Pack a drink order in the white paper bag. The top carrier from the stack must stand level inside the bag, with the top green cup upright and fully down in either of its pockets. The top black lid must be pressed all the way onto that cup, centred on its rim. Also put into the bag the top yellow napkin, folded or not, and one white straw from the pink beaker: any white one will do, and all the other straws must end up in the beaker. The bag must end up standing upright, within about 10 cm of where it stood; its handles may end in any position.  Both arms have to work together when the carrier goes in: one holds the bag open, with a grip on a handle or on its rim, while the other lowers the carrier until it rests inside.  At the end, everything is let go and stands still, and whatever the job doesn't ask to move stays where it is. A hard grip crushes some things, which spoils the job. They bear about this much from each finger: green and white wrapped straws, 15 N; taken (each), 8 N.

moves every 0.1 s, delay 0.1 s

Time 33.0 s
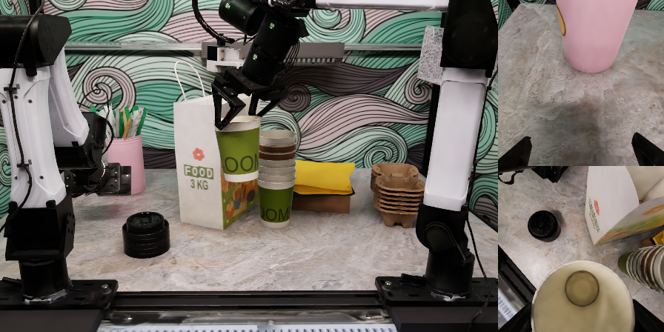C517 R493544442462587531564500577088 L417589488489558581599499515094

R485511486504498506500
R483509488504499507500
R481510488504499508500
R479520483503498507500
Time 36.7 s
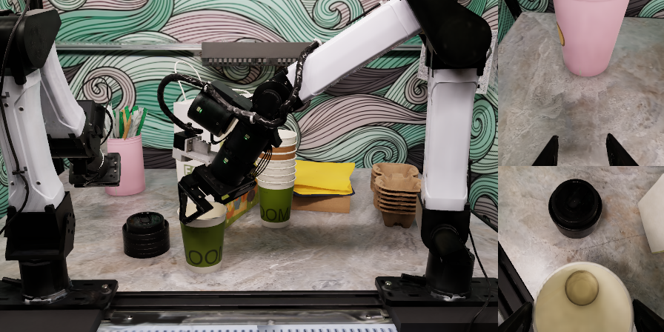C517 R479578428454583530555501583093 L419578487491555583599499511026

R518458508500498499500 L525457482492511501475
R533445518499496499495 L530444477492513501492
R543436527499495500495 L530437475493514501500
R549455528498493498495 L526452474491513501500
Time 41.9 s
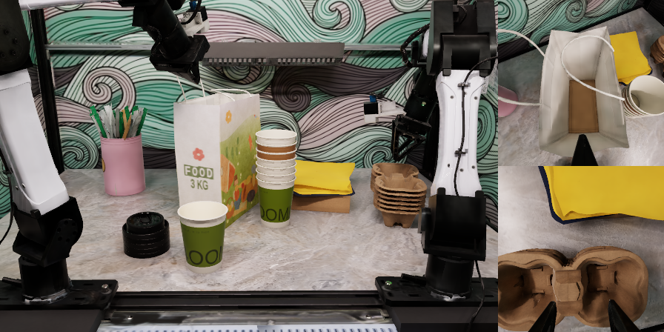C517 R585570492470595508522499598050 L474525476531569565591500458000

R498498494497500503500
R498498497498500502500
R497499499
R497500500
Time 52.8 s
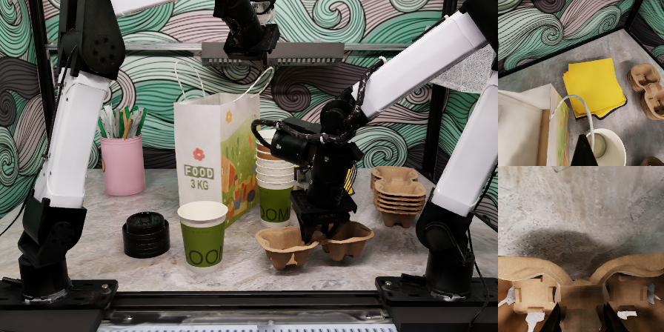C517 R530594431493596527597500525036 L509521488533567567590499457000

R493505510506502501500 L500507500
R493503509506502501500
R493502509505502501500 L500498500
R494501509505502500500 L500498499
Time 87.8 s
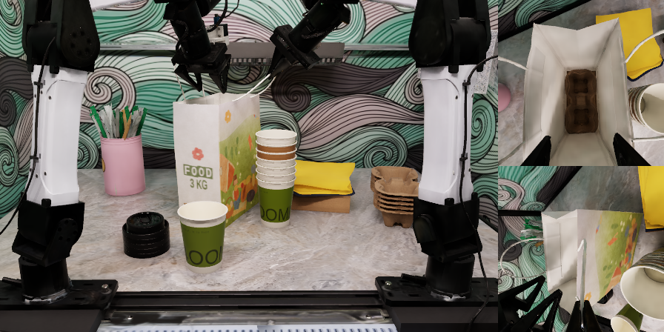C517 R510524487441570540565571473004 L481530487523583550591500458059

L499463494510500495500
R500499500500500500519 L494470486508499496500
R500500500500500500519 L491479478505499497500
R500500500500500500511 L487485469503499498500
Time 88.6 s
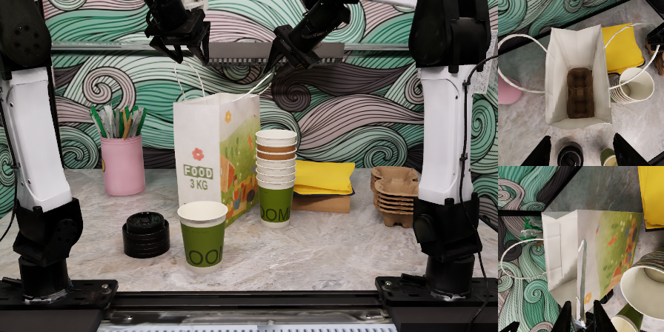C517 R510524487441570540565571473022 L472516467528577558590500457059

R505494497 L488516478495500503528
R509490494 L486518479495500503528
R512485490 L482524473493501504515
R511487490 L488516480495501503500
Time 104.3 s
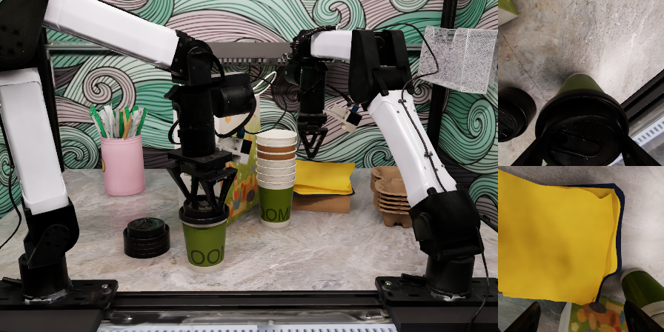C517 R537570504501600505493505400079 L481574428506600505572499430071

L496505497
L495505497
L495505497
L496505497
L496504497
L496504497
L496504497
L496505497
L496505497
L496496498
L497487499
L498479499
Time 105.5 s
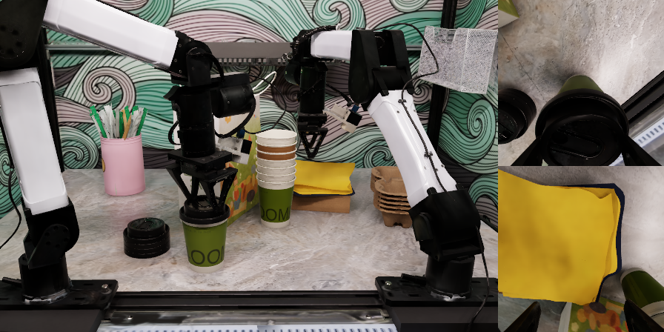C517 R537570504501600505493505400079 L481574428506600505572499430071

L500471500
L502475501
L501483500
L498492499
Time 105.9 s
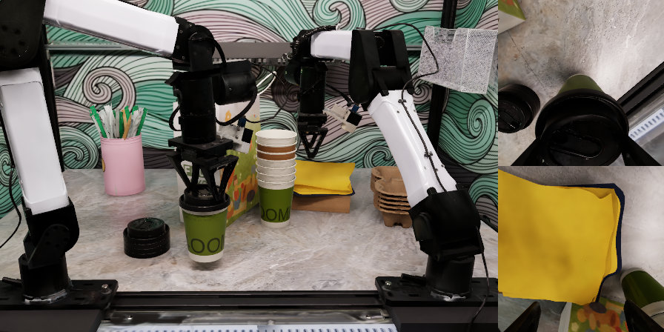C517 R537570504501600505493505400079 L481569428505600505572500430071

L499493500
L501493501
L502493501
L503493501
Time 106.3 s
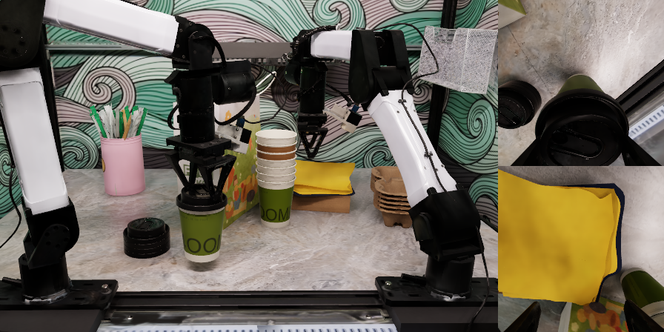C517 R537570504501600505493505400079 L480568428504600504572500430071

L502495501
L501498500
hold
hold
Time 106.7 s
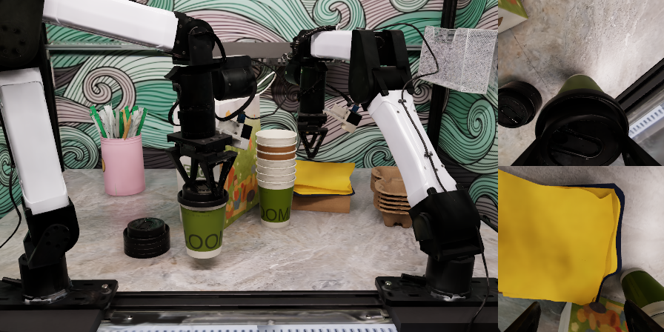C517 R537570504501600505493505400079 L481567428505600504572500430071

L495478502506497496500
L490456505512494492500
L486435507518492488500
L482424508521490486500
L479427509521489487500
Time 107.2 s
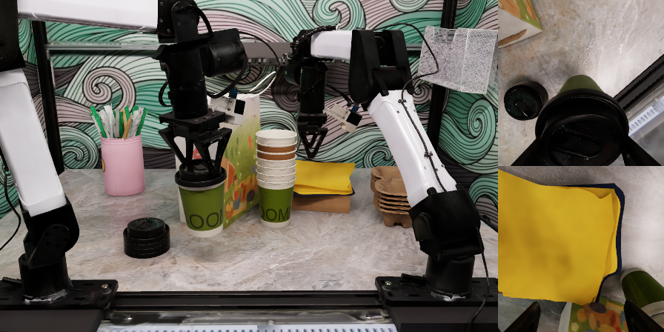C517 R537570504501600505493505400079 L479554430513598514574500433071

L477433508520489489500
L477435508520489490500
L477433509520488490500
L477431510521487489500
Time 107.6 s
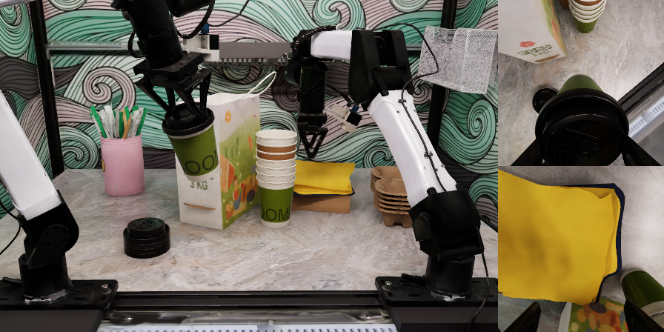C517 R537570504501600505493505400079 L473529431526589537580501441071

L476432511521487488500
L475433511521487488500
L474432512521487488500
L478440520520488489500
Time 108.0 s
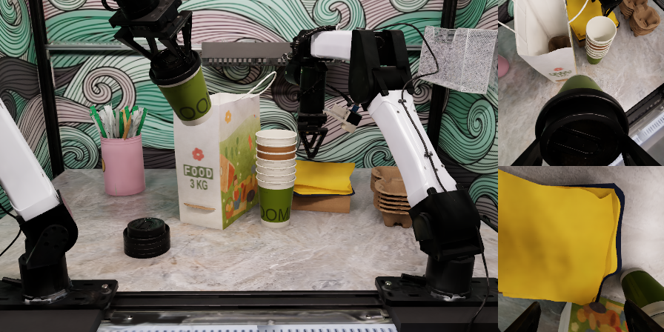C517 R537570504501600505493505400079 L467507433534576556586500449071

L481452530517488491500
L494477540511491496500
L506490546507495498500
L518497542505500498500
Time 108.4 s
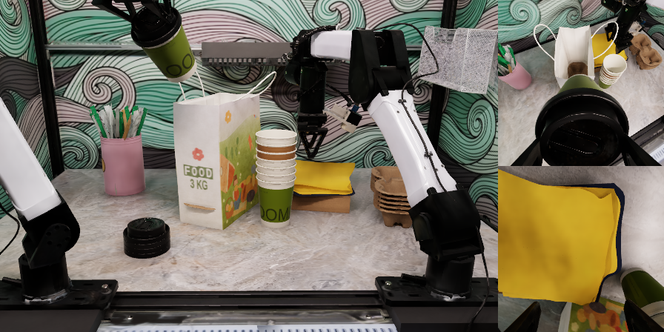C517 R537570504501600505493505400079 L460496442530566569592500461071

L527502543503504498500
L529503543503505498500
L525500539503504497500
L524499539504504496500
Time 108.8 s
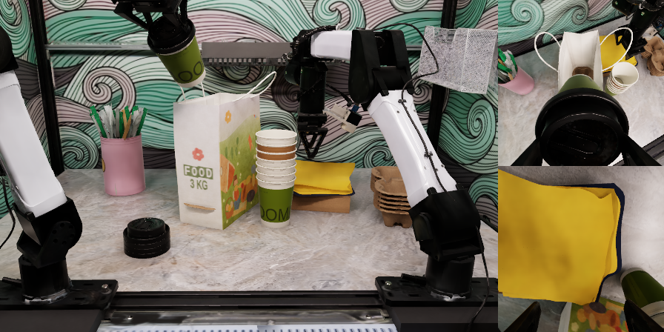C517 R537570504501600505493505400079 L466501453527570567592501461071

L523498539504504496500
L522495538505503496500
L518492528505503495500
L516490523506503495500
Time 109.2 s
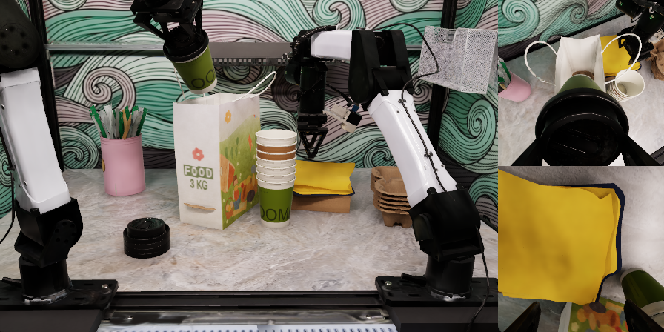C517 R537570504501600505493505400079 L471505465527572564591501459071

L512489521506502495500
L512489522506501496500
L512491521505501496500
L512492519505501496500
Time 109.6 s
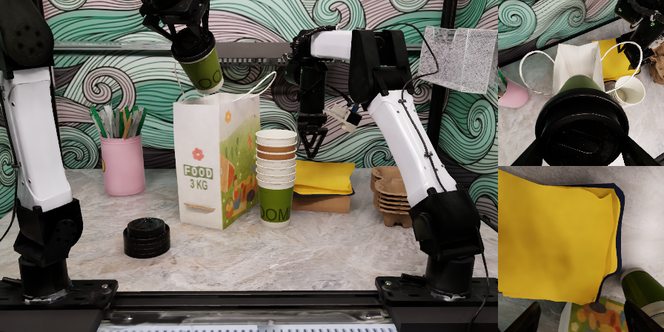C517 R537570504501600505493505400079 L473505470529572564591501458071

L510491516505501496500
L509489515506501496500
L509489515506501496500
L508490516505501497500
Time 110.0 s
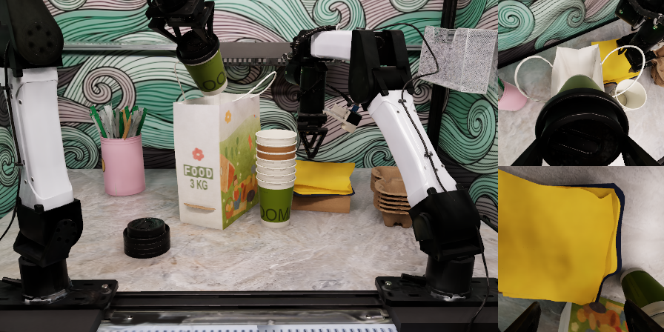C517 R537570504501600505493505400079 L474506472529572563591500458071

L508490514505501497500
L507490511505500497500
L505491507505500497500
L505490506505500497500
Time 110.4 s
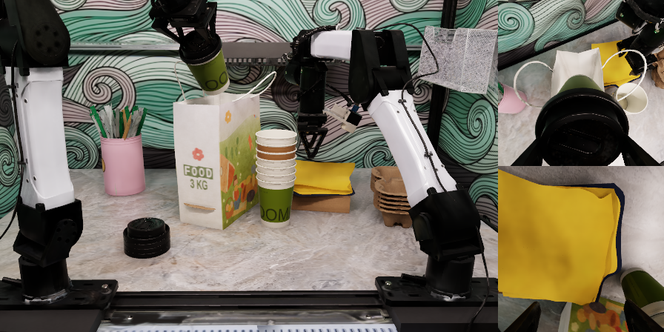C517 R537570504501600505493505400079 L475506475529572563591500458071

L505490506505500497500
L504490506505500497500
L504491506505500497500
L503493504504500497500
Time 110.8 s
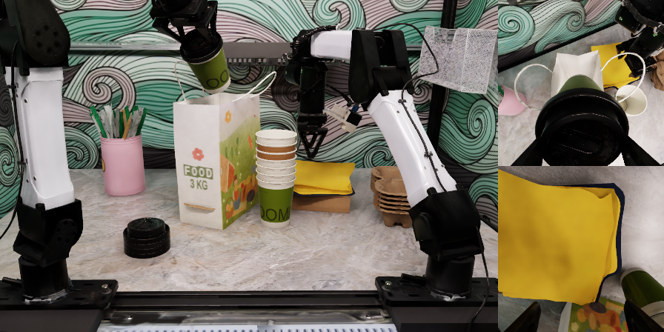C517 R537570504501600505493505400079 L476505475530570564591500458071

L502495502
hold
L499500499
L498502498
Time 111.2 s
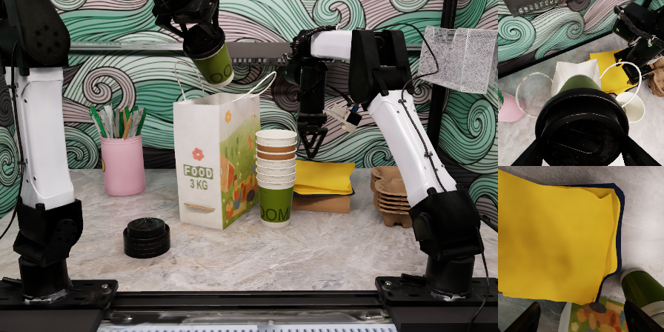C517 R537570504501600505493505400079 L477503477532567567591499458071

L498502498
L498501497
L498498498
L498498498
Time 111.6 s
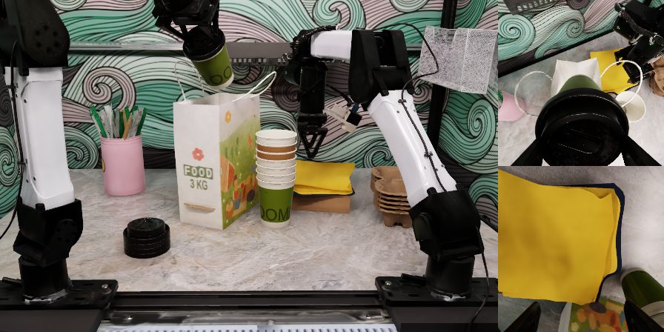C517 R537570504501600505493505400079 L477504477531568567591499458071

hold
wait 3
L501516503495500503500
L502530506491501505500
L503541508488501506500
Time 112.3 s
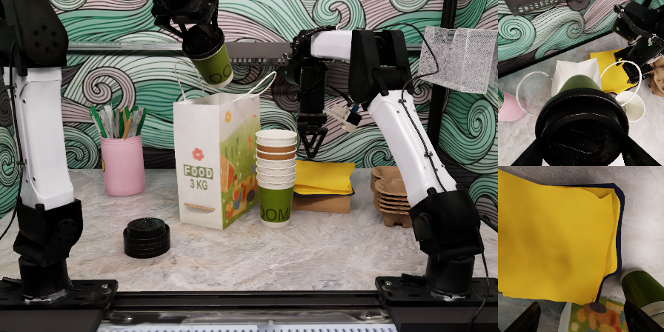C517 R537570504501600505493505400079 L476504476531568566591499458071

L505552511486501507500
L508556513484501507500
L508552513485501507500
L508550512485501507500
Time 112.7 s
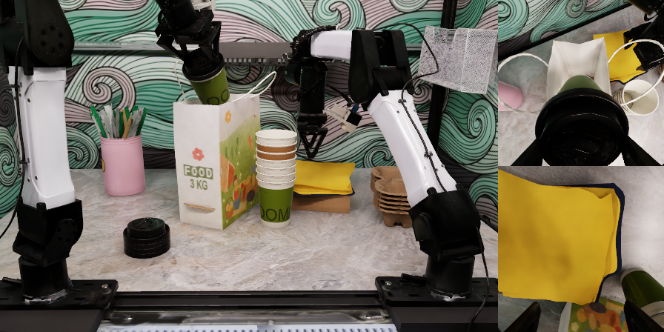C517 R537570504501600505493505400079 L477518479526578556591500458071

L506552509484501507500
L504550506485501507500
L503553504482501508500
L503554503481501509500
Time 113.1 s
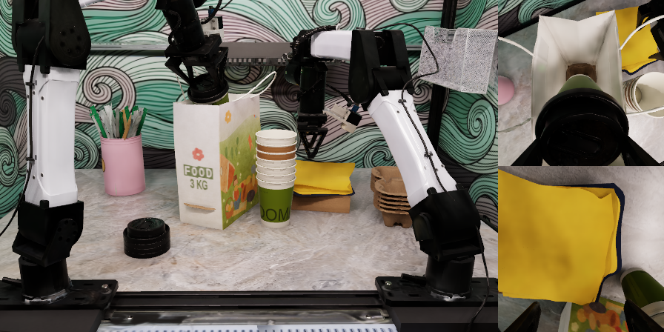C517 R537570504501600505493505400079 L478529482522585548591500458071

L502548502482501508500
L501546500482501508500
L500538498483500507500
L500534498483500507500
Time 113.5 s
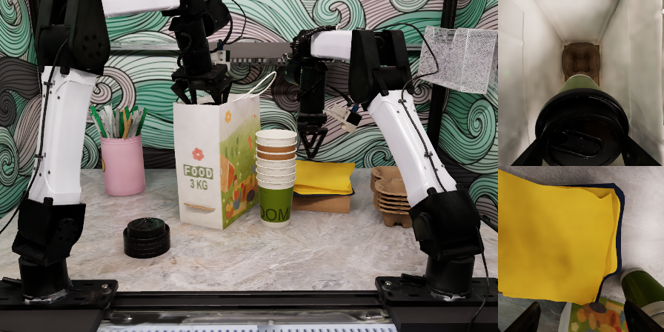C517 R537570504501600505493505400079 L479544484514594531590501457071

L499527497486500506500
L498526496487500506500
L497523494488500505500
L498521495488500505500
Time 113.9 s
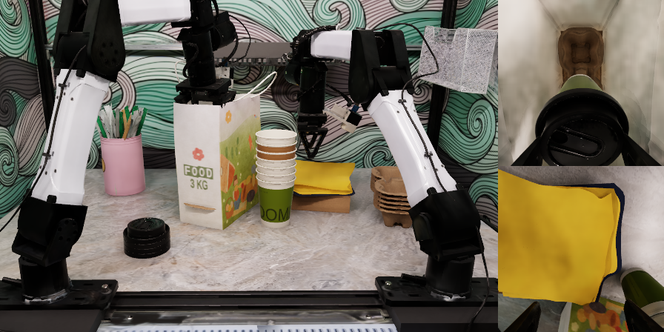C517 R537570504501600505493505400079 L479550484510597523591501458071

L499521495488500504500
L499520495489500504500
L498519495490500504500
L498518495490500504500
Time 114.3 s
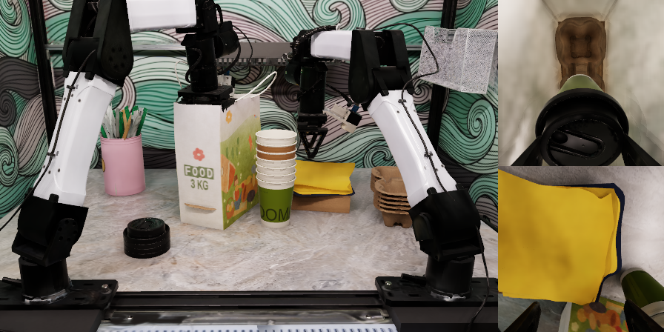C517 R537570504501600505493505400079 L479554484507599516591501458071

L498518495490500504500
L499517495491500504500
L498514495492500503500
L498511495493500503500
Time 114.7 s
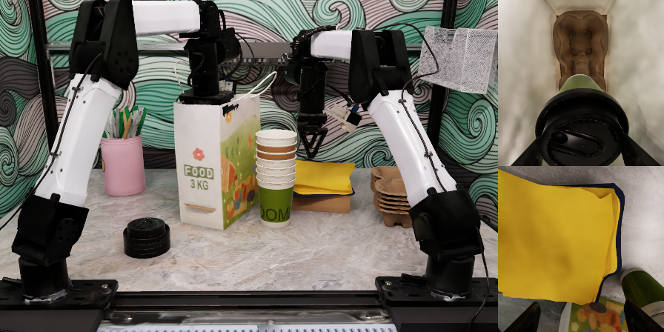C517 R537570504501600505493505400079 L479557484505599512591501458071

L498509495494500502500
L499509496494500502500
L499510496494500502500
L499508496495500502500
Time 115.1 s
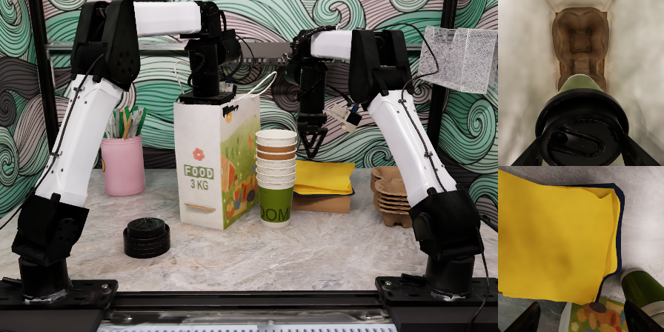C517 R537570504501600505493505400079 L479557484504599511591500458071

L498506496497500501500
L499501497
hold
hold
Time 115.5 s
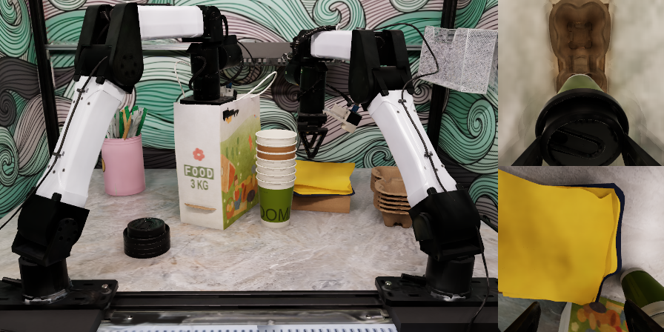C517 R537570504501600505493505400079 L479559483503600507591500458071

L500503497
L500507495
L501511496
L502510499503500499500
L504507502505500497500
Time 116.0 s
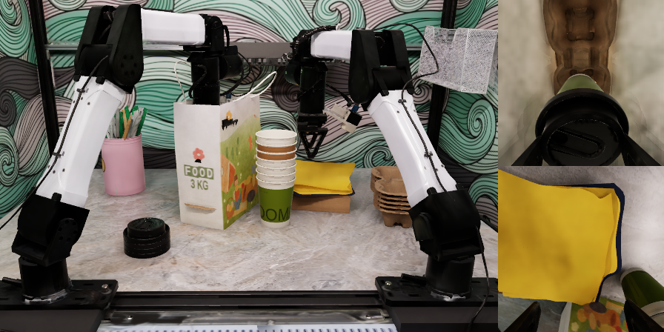C517 R537570504501600505493505400079 L478566481500600502590501457071

L504505503506500497500
L504499505506500497500
L504499505506500497500
L503499504505500497500
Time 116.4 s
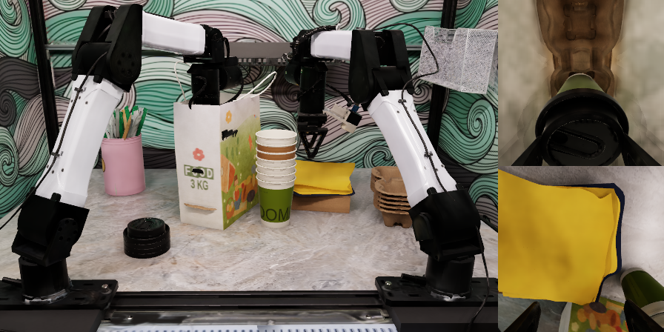C517 R537570504501600505493505400079 L478570482501600503590500457071

L503500502505500497500
L503498503505500497500
L502499501504500498500
L502502502502500499500
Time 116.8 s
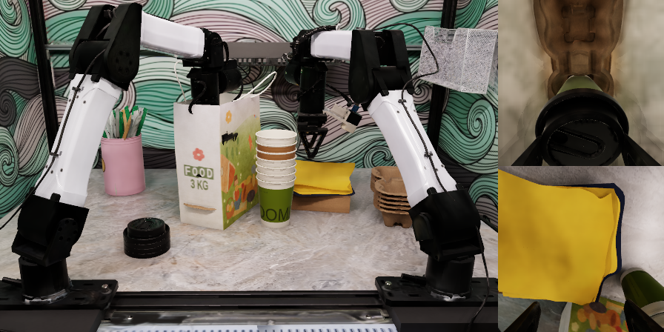C517 R537570504501600505493505400079 L478571481502600504590500457071

L501505500
L501504500
L502504500
L502504499
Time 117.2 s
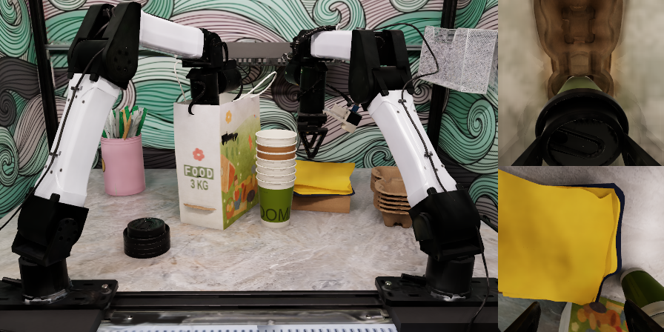C517 R537570504501600505493505400079 L478571481503600505590500457071

L501504499
L501504500
L501504500
L501504499
L500503499
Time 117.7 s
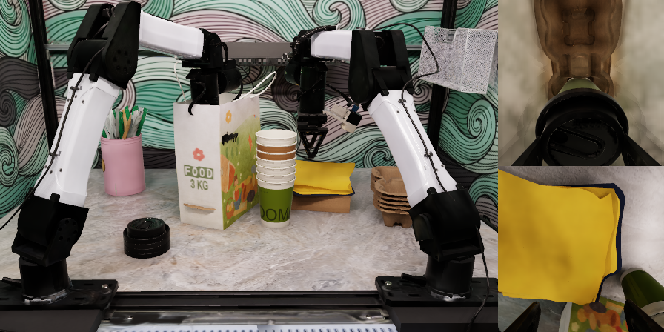C517 R537570504501600505493505400079 L479572482504600507590500457071

L499503498
L499503498
L499503498
L499502498
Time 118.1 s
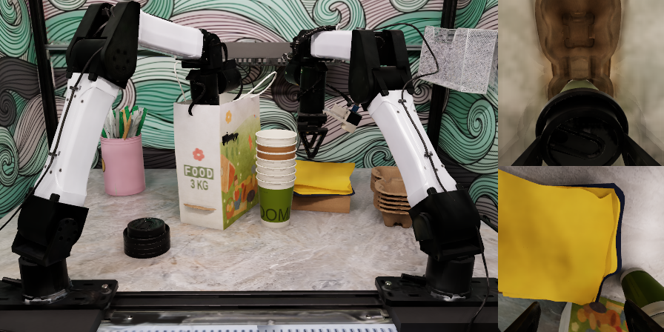C517 R537570504501600505493505400079 L479572482504600507590500457071

L499502498
L499502498
L499502498
L499502498
L499502499
L499500498500500501500
L500499498502500500500
L500497498503500499500
L501495498504500498500
L501495499503500499500
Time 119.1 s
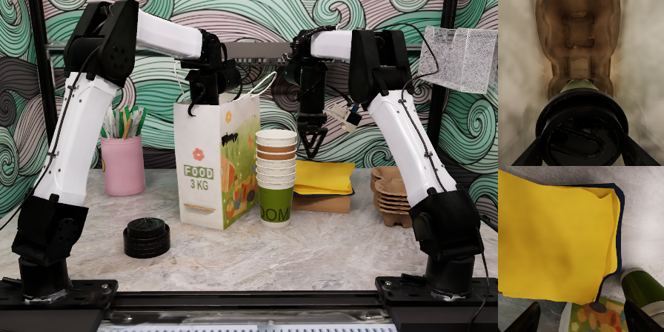C517 R537570504501600505493505400079 L479572482505599509590500457071

L501496500
L502496500
L502496500
L502496500
L502496500
L502496500
L502496500
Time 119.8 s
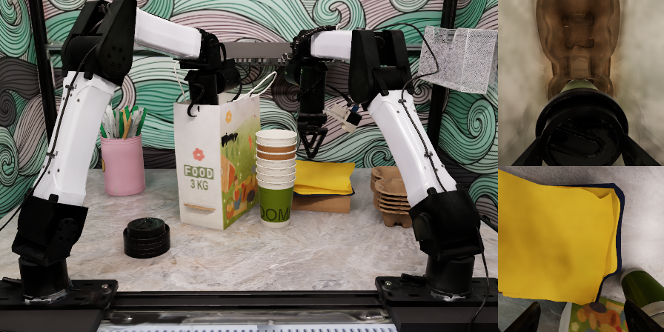C517 R537570504501600505493505400079 L479572482505599510590500457071

L502496500
L501496500
L501496500
L501497500
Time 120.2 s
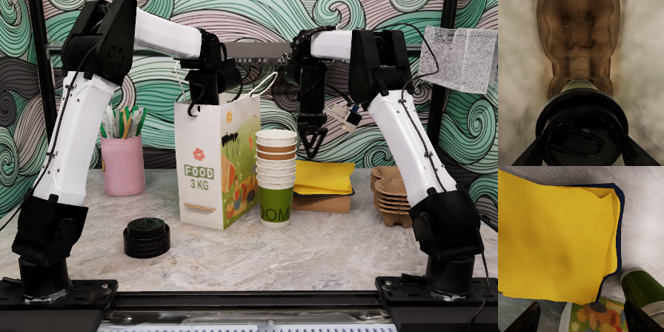C517 R537570504501600505493505400079 L479571482504599510590501457071

L501497500
L500497501
L500497501
L500497501
L500498501
L500498501
L500498501
L500498501
L500498501
L500498501
L502495502
L504493503
L503493503
L504494504
L503497505
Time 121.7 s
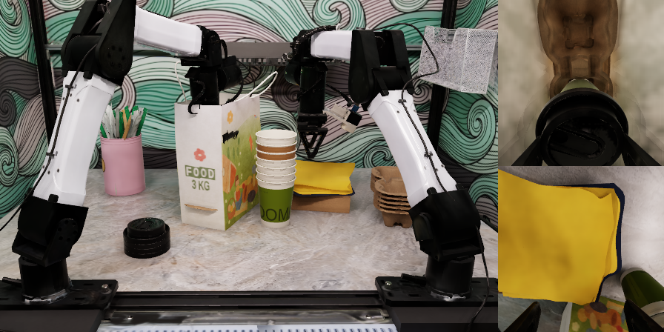C517 R537570504501600505493505400079 L479570481504599510590501457071

L503498505
L503498506
L503498506
L503500505
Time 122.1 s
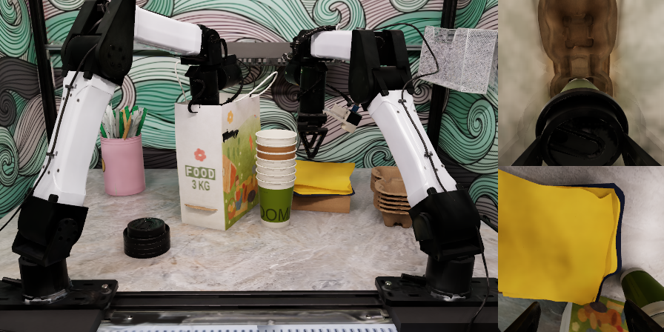C517 R537570504501600505493505400079 L479569481505599511590500457071

L502502503
L501504502
L501504502
L500504501
L500504501
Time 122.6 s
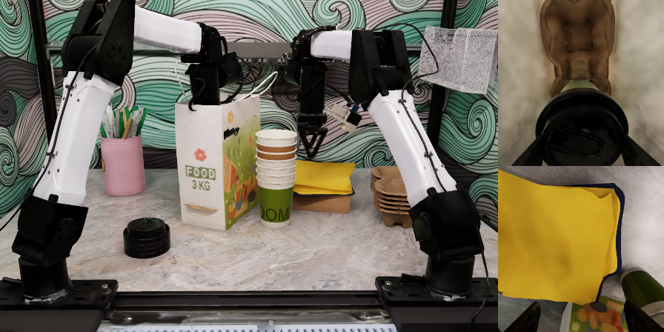C517 R537570504501600505493505400079 L480569482505599511590500457071

L500503500
hold
hold
hold
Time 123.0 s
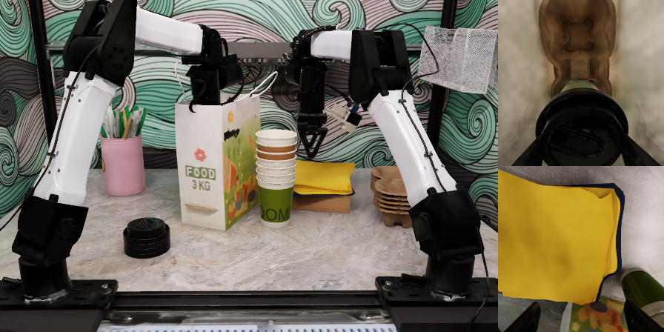C517 R537570504501600505493505400079 L480569482505599510590500457071

hold
L499502499500499498500
L499504497
L499506497
L499505497
L499505498
L498507498
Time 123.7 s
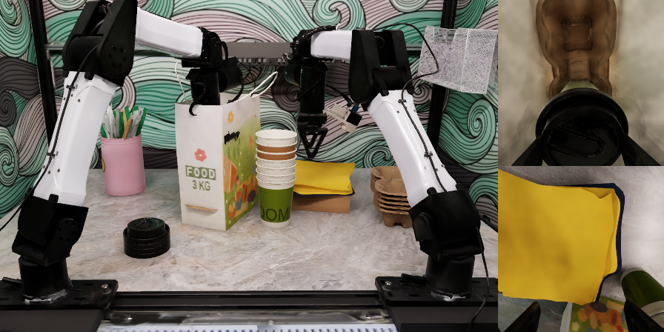C517 R537570504501600505493505400079 L480571482505599510591500457071

L498507498
L498503499
L499503499
L499503499
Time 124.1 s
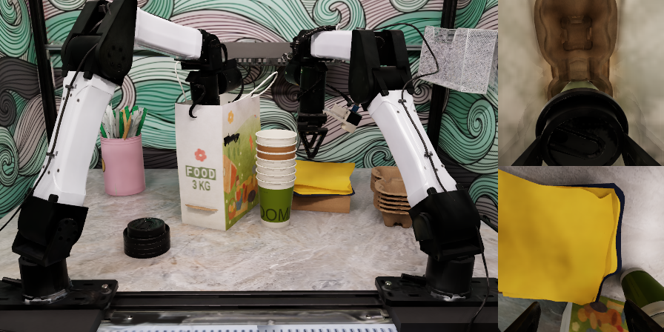C517 R537570504501600505493505400079 L480572481505599510591499458071

L499503499
L498503499
L499503499
L500503499
L500503499
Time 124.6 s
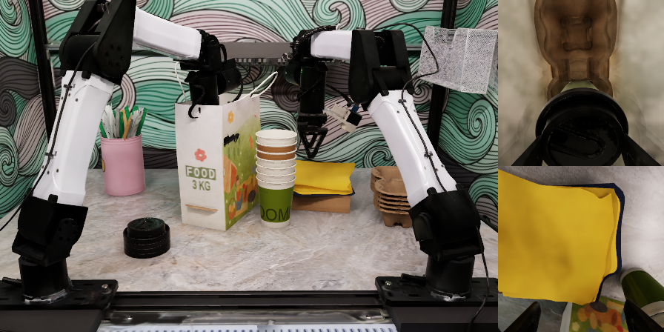C517 R537570504501600505493505400080 L480572481506599511591499458071

L500502499
L500502499
L500502499
L500502500
L500502500
L500502500
L500502499
L500502499
L500502499
L500501499500500499505
L500499500500500499505
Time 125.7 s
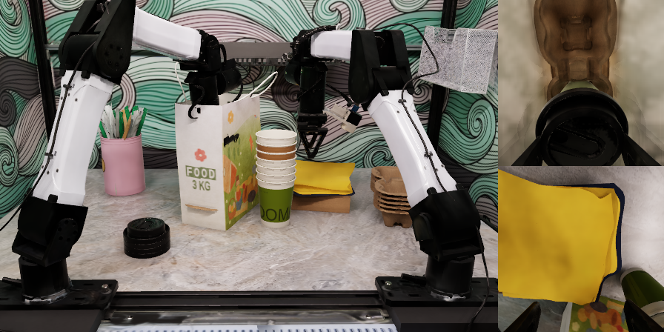C517 R537570504501600505493505400080 L480572481506599511591499458071

hold
L501497501
L501497501
L501496501
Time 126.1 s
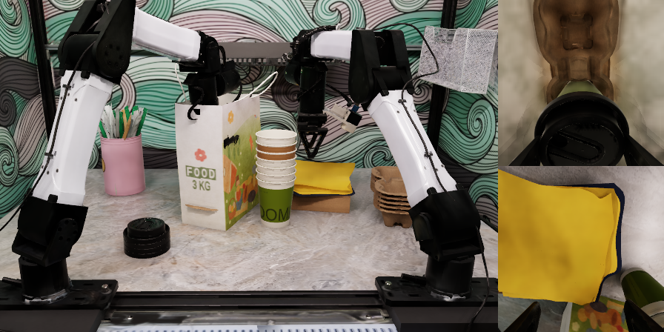C517 R537570504501600505493505400080 L480573481506599510591499458074

L501490501
L501484502
L502477503500501500495
L502471504500501501495
L501467504500501503495
L498467502498500505495
